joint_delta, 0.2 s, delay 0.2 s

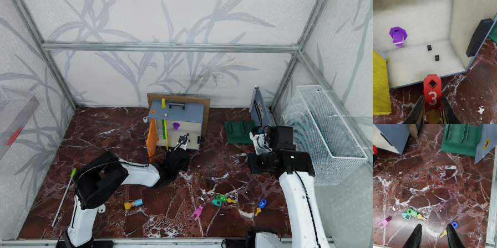R joints -6 59 64 -65 -8 -15, 246 -303 236, 52 9 -85, 18 -98 0, 29. L joints -51 117 63 20 -31 -14, 386 -44 75, 84 -24 -49, -32 -94 -8, 21. Camera -151 -43 902, 65 -2 -76, -1 -100 2

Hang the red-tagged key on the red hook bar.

R500500500500500500501 L509614540848429641479
